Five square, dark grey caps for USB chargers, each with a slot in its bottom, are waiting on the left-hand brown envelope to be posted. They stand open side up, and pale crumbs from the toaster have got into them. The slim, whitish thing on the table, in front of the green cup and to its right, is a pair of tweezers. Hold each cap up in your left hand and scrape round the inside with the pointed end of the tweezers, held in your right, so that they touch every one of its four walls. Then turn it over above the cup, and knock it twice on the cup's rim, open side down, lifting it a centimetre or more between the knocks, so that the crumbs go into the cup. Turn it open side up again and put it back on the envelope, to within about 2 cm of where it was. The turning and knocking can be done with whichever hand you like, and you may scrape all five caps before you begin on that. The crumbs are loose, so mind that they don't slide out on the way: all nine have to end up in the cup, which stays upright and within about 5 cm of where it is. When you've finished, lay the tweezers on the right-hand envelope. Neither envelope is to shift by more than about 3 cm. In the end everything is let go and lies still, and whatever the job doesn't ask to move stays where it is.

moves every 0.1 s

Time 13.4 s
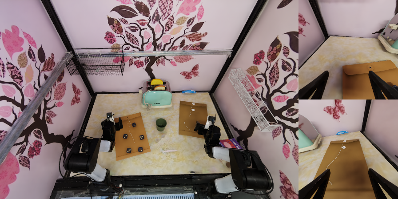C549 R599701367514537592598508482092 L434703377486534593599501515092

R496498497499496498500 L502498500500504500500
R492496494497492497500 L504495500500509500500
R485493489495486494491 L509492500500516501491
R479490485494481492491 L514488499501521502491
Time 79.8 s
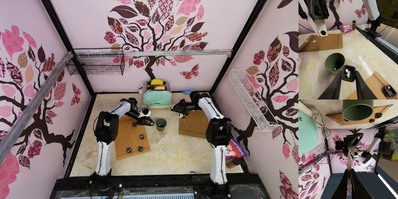C549 R537674377402518494506498400009 L506694363587538470468500405031

R476504488502493497492 L538494514500504497490
R479506490501494497492 L531494510500503497490
R481507490501494497492 L528494506500503498490
R484507492501495497492 L524492507501502498490
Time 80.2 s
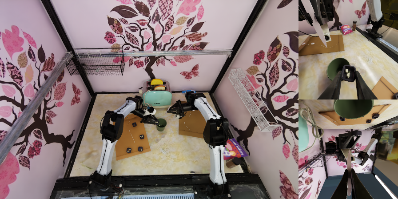C549 R531675373403520488512499401009 L514695366586538467465498406031

R486507492501495497492 L523493508501502497490
R486507493501496497492 L522494505501502497490
R488507495501496498492 L519495504501502497490
R490508496500497498492 L514494503501502498490
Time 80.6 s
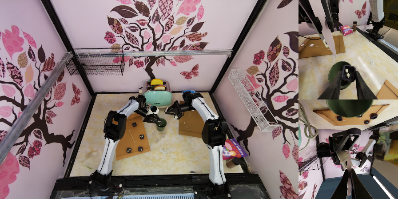C549 R527675371404521484516500401009 L518696367586538465463498407031

R491508496500497498492 L511492504502501497490
R491509496500497497492 L508492502502501497490
R490509496500497497492 L507492501
R491509496500497497492 L507492501
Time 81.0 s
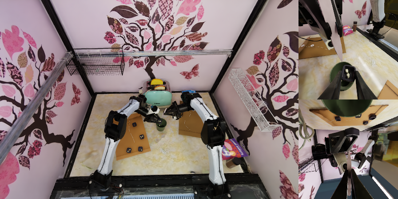C549 R525675370404522483518500402009 L519695368586538465463498407031

R494508498 L507492501
R496507500 L507494500
R498506501 L505496500
R498507501 L503499501
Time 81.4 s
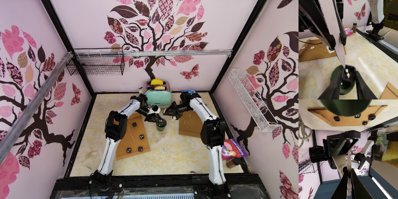C549 R524675369405523481519500402009 L520694367586536464462499408031

R498507501 L501499502
R498508501 L500500502
R498508501
R498508501
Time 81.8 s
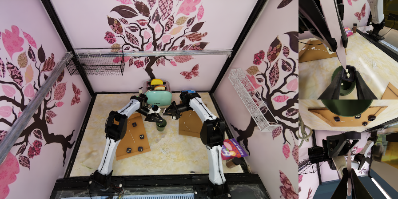C549 R524676369405524481520501402009 L521693368586536464462500408031

R499507501
R500503500
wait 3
R498503498500500498492
R496507496500499495492
